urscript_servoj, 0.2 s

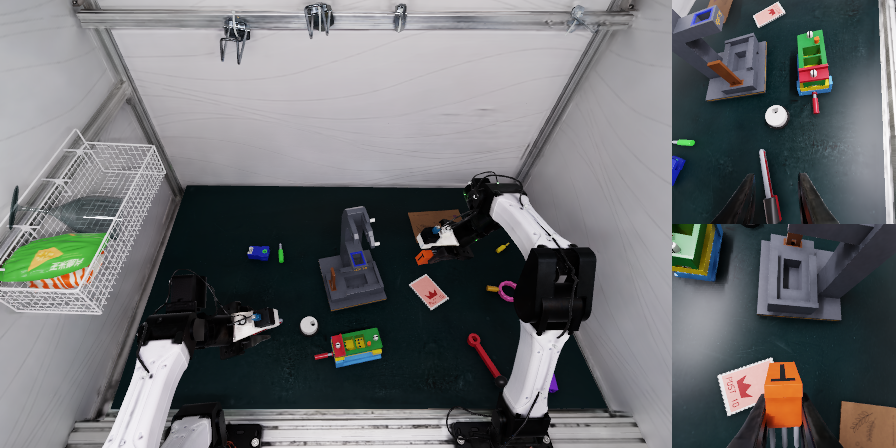R joints 1 118 102 -75 -36 -107, 392 -199 134, -3 59 -81, 96 24 15, 22. L joints 4 52 38 -54 43 81, 193 204 146, 32 -66 -68, -94 -18 -28, 36. Camera -121 56 877, 64 -1 -77, -1 -100 1
servoj([0.0129, 2.0627, 1.7882, -1.3154, -0.6321, -1.8645]) # right
rq_move(196) # right
servoj([0.0695, 0.8995, 0.6633, -0.9351, 0.7536, 1.4212]) # left
rq_move(157) # left

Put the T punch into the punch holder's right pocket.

servoj([0.0777, 2.0091, 1.7073, -1.2980, -0.7014, -1.8326]) # right
rq_move(230) # right
servoj([-0.0055, 0.8899, 0.6802, -0.9008, 0.7210, 1.4796]) # left
rq_move(149) # left
